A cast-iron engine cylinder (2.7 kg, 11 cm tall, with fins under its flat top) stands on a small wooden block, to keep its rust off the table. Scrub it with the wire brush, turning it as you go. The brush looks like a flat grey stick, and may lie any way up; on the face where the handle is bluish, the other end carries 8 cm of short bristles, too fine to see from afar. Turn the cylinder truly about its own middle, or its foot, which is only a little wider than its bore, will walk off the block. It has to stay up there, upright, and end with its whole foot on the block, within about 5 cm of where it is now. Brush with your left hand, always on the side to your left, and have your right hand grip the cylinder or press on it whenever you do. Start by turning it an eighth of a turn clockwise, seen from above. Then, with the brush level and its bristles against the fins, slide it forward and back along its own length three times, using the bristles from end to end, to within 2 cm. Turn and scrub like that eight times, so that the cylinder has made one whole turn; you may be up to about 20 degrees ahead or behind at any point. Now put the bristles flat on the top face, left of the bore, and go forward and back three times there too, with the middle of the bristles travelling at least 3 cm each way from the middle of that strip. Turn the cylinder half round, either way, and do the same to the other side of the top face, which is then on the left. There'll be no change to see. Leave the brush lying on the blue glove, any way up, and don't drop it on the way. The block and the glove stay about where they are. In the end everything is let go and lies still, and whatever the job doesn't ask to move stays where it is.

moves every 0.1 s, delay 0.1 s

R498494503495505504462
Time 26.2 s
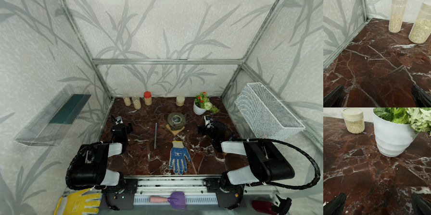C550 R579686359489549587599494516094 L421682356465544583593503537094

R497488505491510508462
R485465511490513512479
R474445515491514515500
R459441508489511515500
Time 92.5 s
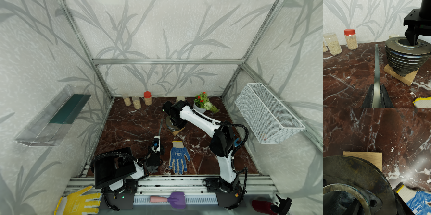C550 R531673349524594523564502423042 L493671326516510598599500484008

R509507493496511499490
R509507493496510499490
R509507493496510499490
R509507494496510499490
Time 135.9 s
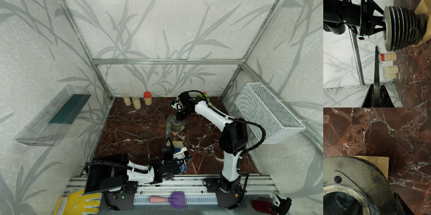C550 R531673365477595522572502569042 L508658317505506600494600494008

R502516508498476497490
R501516508498476497490
R501516508498475497490
R502516508498475498490
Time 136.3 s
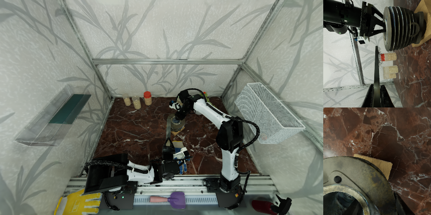C550 R528673367473595517558502581042 L508658317505506600494600494008

R501516507498475498490
R504516506498481498490
R506516505499488498490
R508516504499493498490
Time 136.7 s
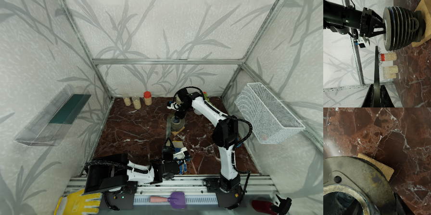C550 R526673367470595511541502591042 L508658317505506600494600494008

R509516505498496498490
R510516505498496498490
R510516505498497498490
R510516505498498498490
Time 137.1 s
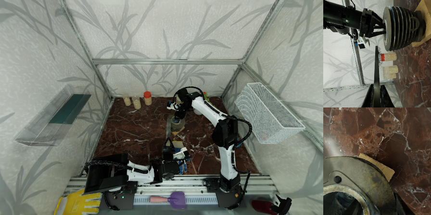C550 R526673367469595511537502593042 L508658317505506600494600494008

R510515505498499497490
R510515505498501497490
R510515505498502496490
R510515505498502497490
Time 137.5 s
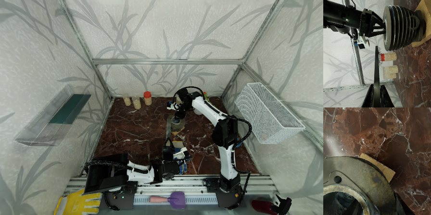C550 R526673367468594510535502594042 L508658317505506600494600494008

R510515505498502496490
R511517505498503496490 L501508503
R512519505498503495490 L502516505
R512518505498503495490 L502525504
